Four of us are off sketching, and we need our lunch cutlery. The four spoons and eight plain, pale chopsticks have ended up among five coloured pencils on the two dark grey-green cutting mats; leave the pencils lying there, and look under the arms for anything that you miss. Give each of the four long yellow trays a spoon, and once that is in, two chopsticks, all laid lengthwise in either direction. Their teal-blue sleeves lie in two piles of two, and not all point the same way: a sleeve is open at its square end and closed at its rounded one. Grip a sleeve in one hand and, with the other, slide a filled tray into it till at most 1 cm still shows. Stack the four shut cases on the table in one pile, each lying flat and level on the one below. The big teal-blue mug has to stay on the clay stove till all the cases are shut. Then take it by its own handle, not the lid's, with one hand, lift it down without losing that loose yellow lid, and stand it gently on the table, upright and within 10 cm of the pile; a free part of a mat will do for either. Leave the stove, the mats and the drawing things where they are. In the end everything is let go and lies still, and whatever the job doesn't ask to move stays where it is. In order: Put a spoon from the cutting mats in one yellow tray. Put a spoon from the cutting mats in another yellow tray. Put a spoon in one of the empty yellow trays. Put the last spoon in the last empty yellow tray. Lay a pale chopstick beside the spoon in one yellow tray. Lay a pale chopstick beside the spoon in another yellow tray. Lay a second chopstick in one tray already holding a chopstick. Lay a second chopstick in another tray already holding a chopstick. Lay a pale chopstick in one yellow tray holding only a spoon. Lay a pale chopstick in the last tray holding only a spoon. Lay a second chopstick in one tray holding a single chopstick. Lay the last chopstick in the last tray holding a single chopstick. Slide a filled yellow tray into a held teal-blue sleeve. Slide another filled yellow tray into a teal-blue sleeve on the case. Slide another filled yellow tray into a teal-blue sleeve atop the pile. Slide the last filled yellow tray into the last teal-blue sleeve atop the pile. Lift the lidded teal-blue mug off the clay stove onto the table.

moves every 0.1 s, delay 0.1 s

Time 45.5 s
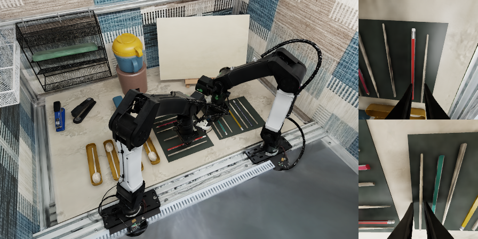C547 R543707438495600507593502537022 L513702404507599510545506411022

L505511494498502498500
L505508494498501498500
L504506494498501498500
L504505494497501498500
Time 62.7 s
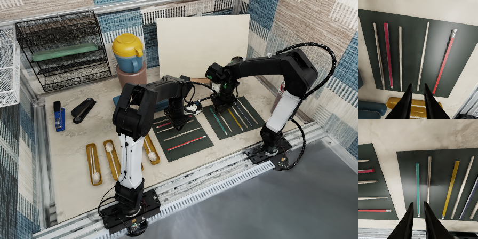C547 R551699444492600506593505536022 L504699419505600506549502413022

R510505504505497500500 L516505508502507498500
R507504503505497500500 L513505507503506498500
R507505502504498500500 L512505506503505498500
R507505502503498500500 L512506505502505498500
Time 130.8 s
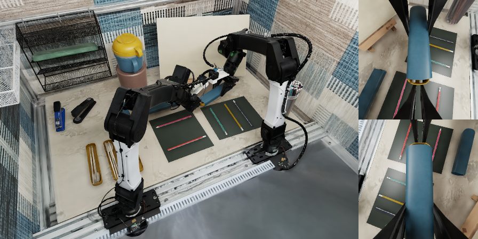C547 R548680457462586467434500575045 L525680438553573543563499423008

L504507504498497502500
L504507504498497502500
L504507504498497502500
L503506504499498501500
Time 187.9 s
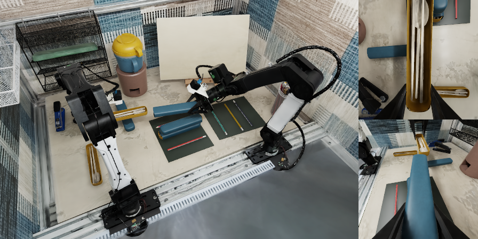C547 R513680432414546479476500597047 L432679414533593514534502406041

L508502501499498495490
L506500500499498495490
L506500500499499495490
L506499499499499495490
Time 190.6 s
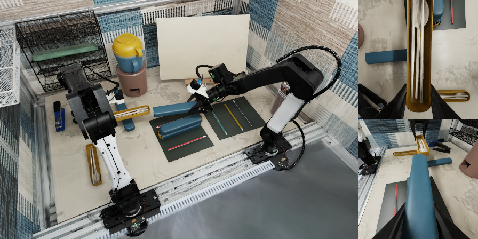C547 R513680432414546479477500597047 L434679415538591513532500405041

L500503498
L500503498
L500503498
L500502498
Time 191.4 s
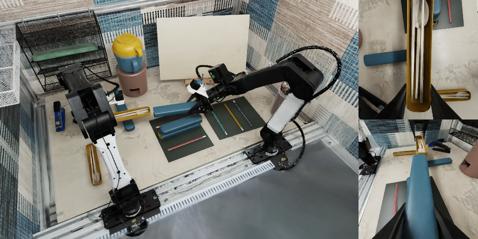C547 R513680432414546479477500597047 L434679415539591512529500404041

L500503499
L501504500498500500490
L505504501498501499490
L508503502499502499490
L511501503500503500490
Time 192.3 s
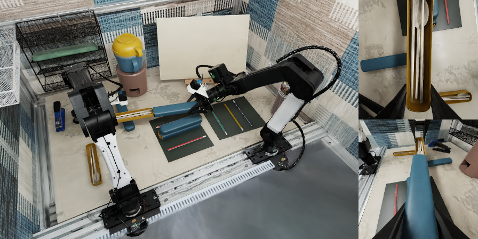C547 R513680432414546479477500597047 L438681416540591508524498403041

L507499502
L509499502500502500490
L507500502
L504500501
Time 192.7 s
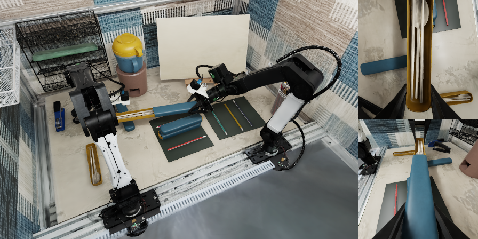C547 R513680432414546479477500597047 L440681417540591507522498402041

hold
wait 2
L515499503
L528499506
L540499509
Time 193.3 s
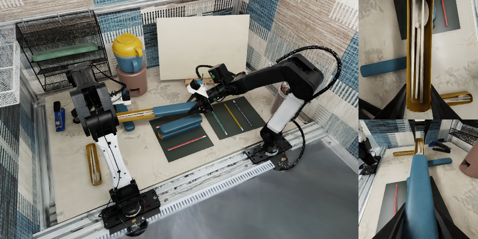C547 R513681432414546479477500597047 L443681417541591506520497402041

L545496510
R498497501 L533493507503497501490
R498497502 L533491508504497501490
R498497502 L535492508504496500490
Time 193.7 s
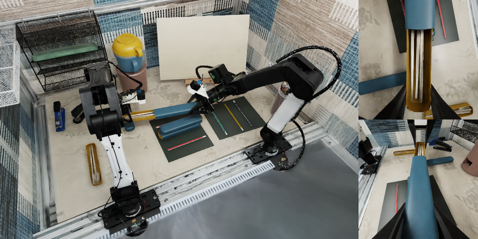C547 R513681431414547479477501597047 L455682420540591504519496402041

R498498502 L530493507503497500490
R498498501 L531493508503497500490
R499498501 L531493507503497500490
L523493505503497500518
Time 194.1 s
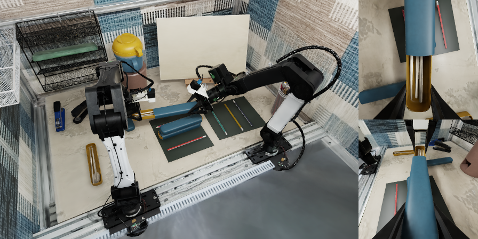C547 R513681432414547479477500597047 L464682422540592505519497402041

L514494503503497500518
L503494500503497500517
L500493501504498500500
L499492502504498500500
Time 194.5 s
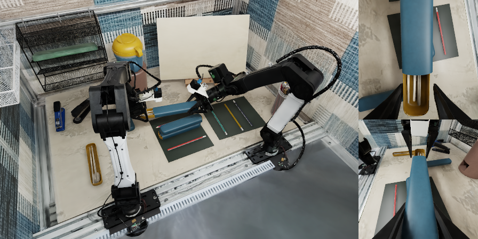C547 R513680432413546480477499597047 L469683422540592504520495402058

L499491503505498501500
L500492503504498500500
L490497500504499495500
L480503498503500490500
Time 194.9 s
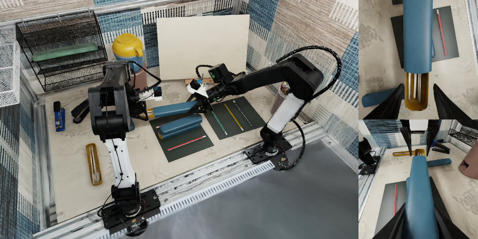C547 R513680432413546480477499597047 L469680423540591508521500402058

L474506495503501485500
L477505496504503484500
L486506495503505484500
L495508495501506486500
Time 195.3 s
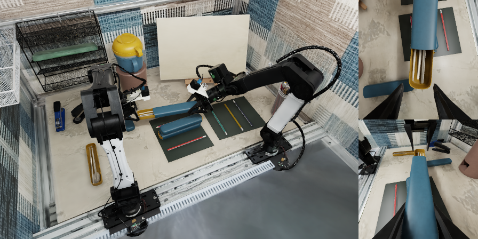C547 R513680432414546480477499597047 L459680422549586515525503403058

L497509495499506487500
L498509495499505488500
L497508495498504489500
L497506496499503490500
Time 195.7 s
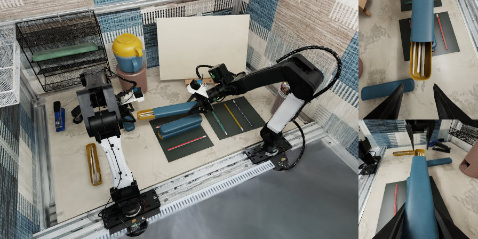C547 R513680432414546480477500597047 L456681421556582515523502403058

L497505496499503490500
L496504497499503490500
L498504498499503491500
L500503499499502493500
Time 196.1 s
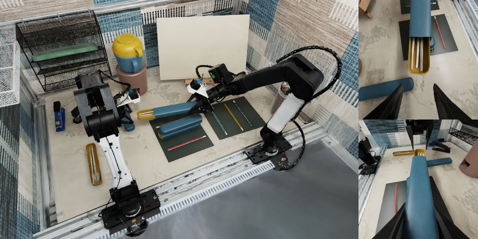C547 R513680432414546480477500597047 L454682420560579514522501402058

L502502500499502494500
L503502500499502495460
L502502500498501495460
L502502500498501495469
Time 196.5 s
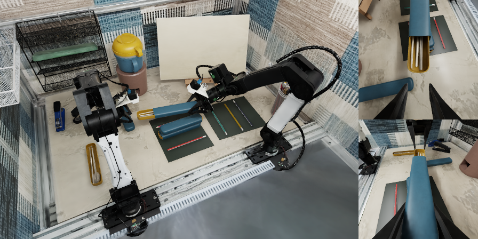C547 R513680432414546480477500597047 L454682420562577514521502402019

L501502500498501496490
L501501500499500497495
hold
hold
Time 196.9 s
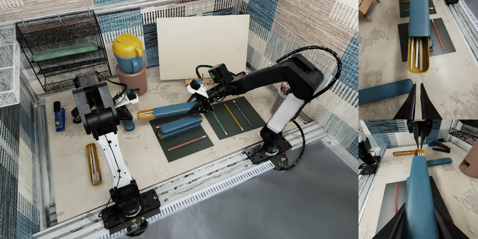C547 R513680432414546480477500597047 L454683420565575513520499402008

hold
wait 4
L513500502
L525500505
L535500507501499502500
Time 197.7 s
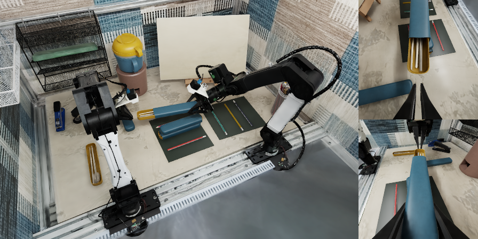C547 R513680432414546480477500597047 L456683420565575512521498402008

L540497508
L532493508503498502500
L524492509504497502500
L519494508503497501500
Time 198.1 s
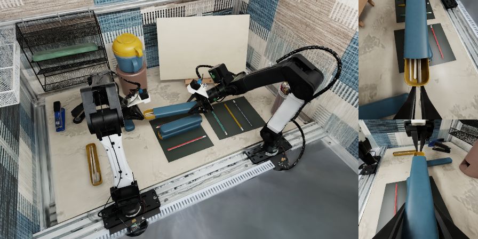C547 R513680432414546480477500597047 L466684422564576510518498402008

L518495506503497501500
L516495505503498501500
L514494504503498501500
L513494504503498501500
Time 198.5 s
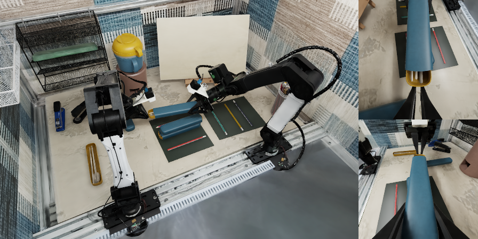C547 R513680432414546480477500597047 L471684423564576511520498402008

L513494503503498501500
L513495503503499501500
L512494503503499501500
L509494502503499501500
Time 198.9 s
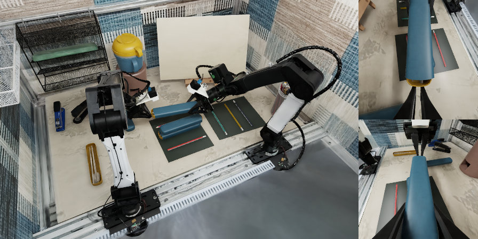C547 R513680432414546479477500597047 L474684424564576512521497402008

L506494501503499501500
L504494501503499501500
L504495501504500501500
L504494501504500501500
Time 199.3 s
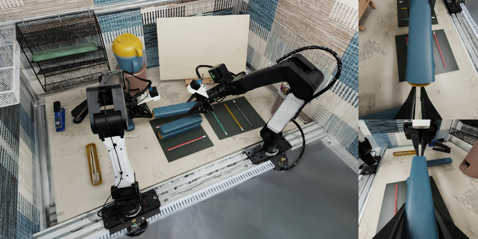C547 R513680432414546480477500597047 L474684424564576512521497402008

L504494501504500501500
L504495501503500501500
L504496501
L504499500
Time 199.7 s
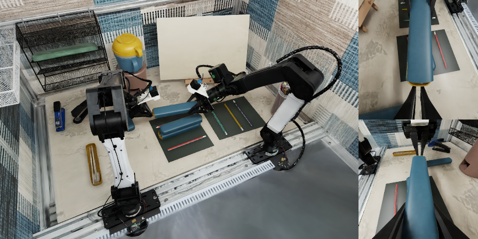C547 R513680432414546480477500597047 L474682424562577514522500402008

L503500500
L503500500
L503499500
L503498500
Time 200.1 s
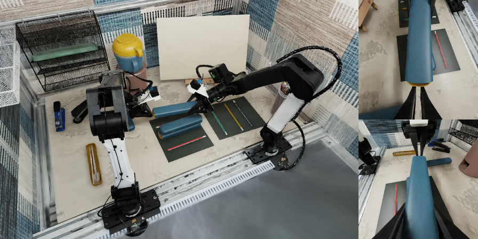C547 R513680432414546480477500597047 L475683424562577514522500402008

L503499500
L503499500
L503498500
L489498495500498499500
L474497490500496499500
L473497489500496499500
R502501500501495502490 L467500482499489501540
R505502500502491503490 L467506475497483502540
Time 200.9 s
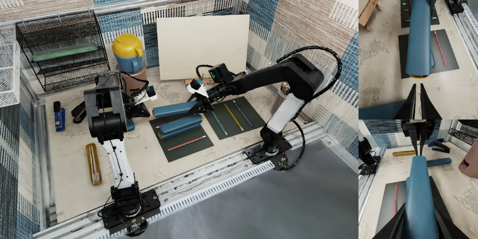C547 R513680432413546480477500597047 L470681422563576518526501403025

R507504500503487504490 L466509470495478503540
R509507501503485504490 L464509474496474505521
R509511501503484504490 L463510477496472506513
R508514500503485504490 L463513477495471506500
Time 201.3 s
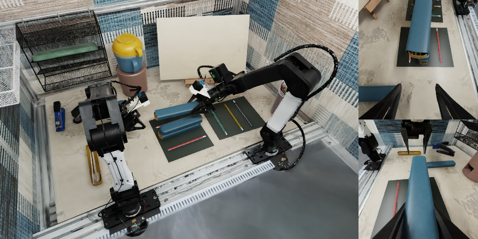C547 R515682432415543471466495594047 L464682412559576528545498411067

R506519498502488503490 L460514478494471507500
R504522497500492502490 L459515477493470507500
R503515497499495501490 L459515476492470508500
R503509498499497501490 L460515474492470508500
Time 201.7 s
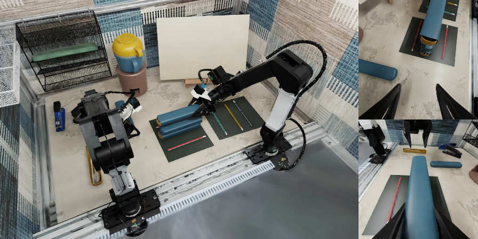C547 R516687432416542465458492590047 L457684404548578540567496426068

R504505499 L460515473492470507500
R504505499 L460516472492470507500
R504506499 L460516471491470507500
R504506499497499499490 L460516470491470507500
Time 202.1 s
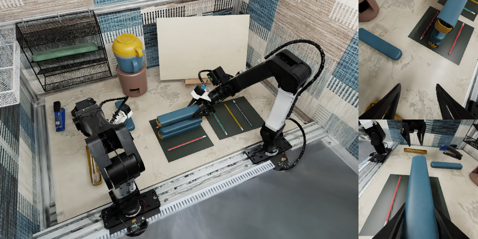C547 R516687432416541464457490590047 L450686396534581548585495447068

R504506499497500499490 L460515470491470507500
R503505498 L460515468491470506500
R502503498 L461515467491470506500
L462515466490470506500
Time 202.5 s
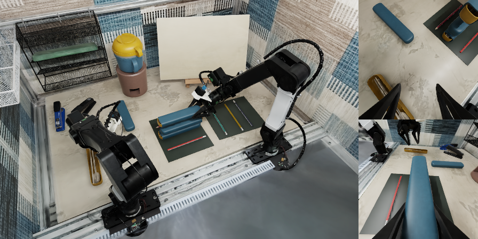C547 R517688432416541463457492590047 L442688388519583552596496472068

L463516466490470505500
L463516465490470505500
L462517464490470505500
L463517463490471505500
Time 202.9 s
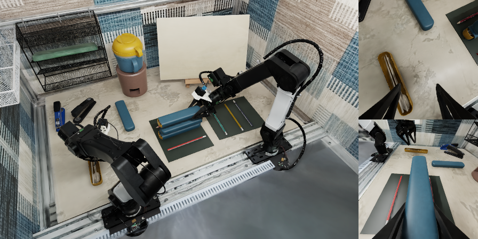C547 R517688432417541463456492590047 L434691380503586552600497499068

L471514472491478505500
L473514474492480505500
L475514475492482505500
L474515474492481505500
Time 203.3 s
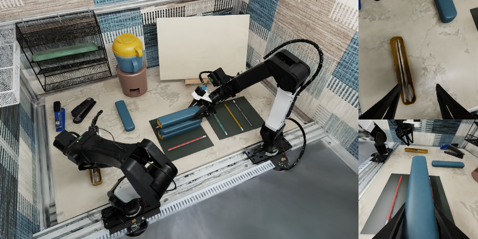C547 R517688432417541463456492590047 L429695374493587549599498517068

L476513477492484504500
L479513480493487504500
L481513482493489504500
L484515483493490503500
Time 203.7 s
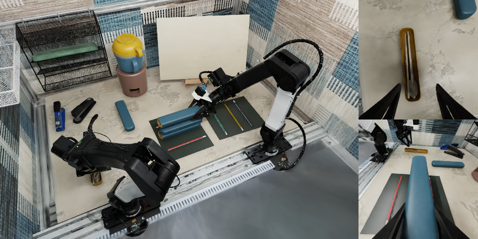C547 R517688432417541463456492590047 L427697371488588546597500526068

L484514484493491503500
L484514484493491503500
L484514484493491503500
L485513484493491503500
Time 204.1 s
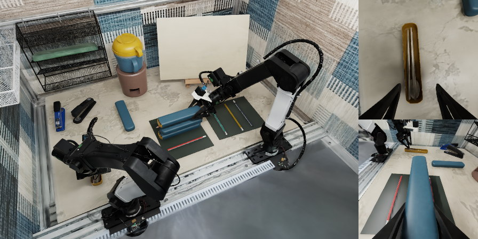C547 R517688432417541463457492590047 L426700370486588545596500529068

L486510485494492503500
L486508486494493503500
L487507487494493502500
L488506487494494502500
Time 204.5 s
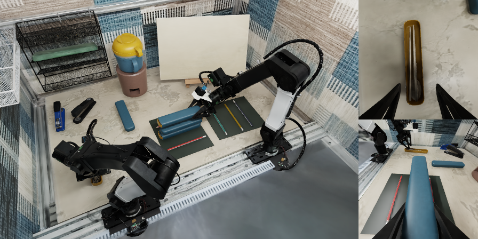C547 R517688432417541463457493590047 L425701370485588545595501531068

L489506487493494502500
L489506486493494502500
L491505488494495502500
L493504492496497501500
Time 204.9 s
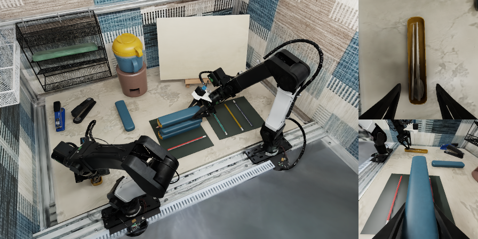C547 R517688432417541463457493590047 L423702368482589541594503534068

L496502496
L499501498
hold
hold
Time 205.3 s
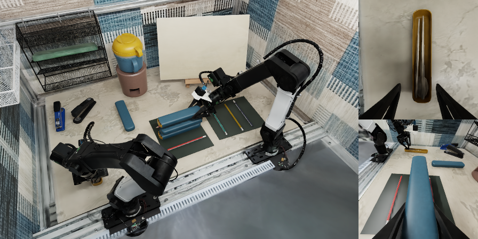C547 R517688432417541463457493590047 L422703366481590539593504536068

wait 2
R501506500499500498490
R502512500498500497490
R502515500497500496490
R502515500497500496490
R501511500498500497490
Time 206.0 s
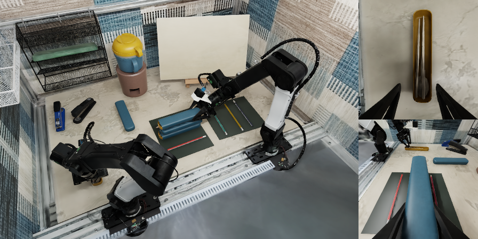C547 R517692431418543461456498590047 L422703366481590539593504535068

R501509501
R500506501
R500504502
R501504502501500500521
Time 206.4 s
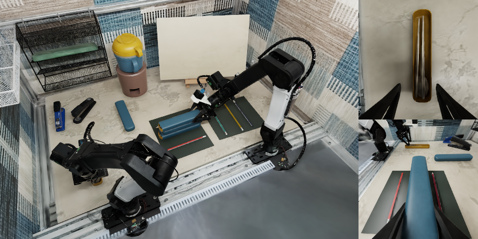C547 R517694431419543460456500590047 L422703366481590539593504535068

R501503501501500500521
R501503501501500500519
R501503501
R500503501
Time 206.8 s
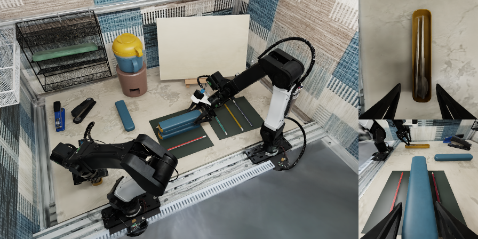C547 R517694431419543460456500590066 L422703366482590539594504535068

R501502501
R501486501
R501468501
R496451501500503500500
